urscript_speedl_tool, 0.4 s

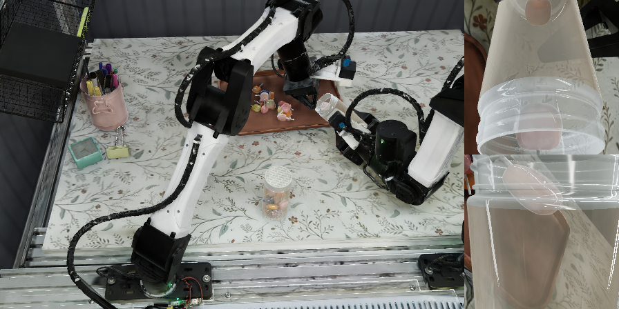R 265 791 754, -31 20 93, 64 -68 35, 53. L 178 746 771, 38 92 -11, -20 -3 -98, 1. Camera 861, 0 77 64, 100 0 0

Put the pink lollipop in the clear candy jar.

speedl(in_tool([-0.004, -0.001, -0.001, 0.00, -0.02, -0.01]), a=5) # right
rq_move(220) # right
speedl(in_tool([0.001, 0.001, -0.001, 0.00, 0.00, 0.00]), a=5) # left
rq_move(255) # left
